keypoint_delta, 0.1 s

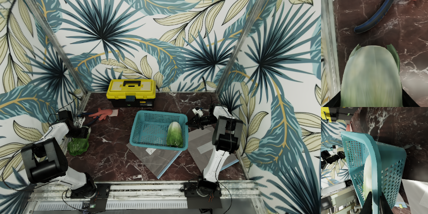R 187 771 466, -86 51 8, 50 86 -6, 13. L -503 818 412, -11 95 29, 99 11 1, 68. Camera 883, 1 79 62, 100 -1 0

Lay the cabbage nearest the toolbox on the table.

R500500500503506500496494501 L500506498531499503486500504
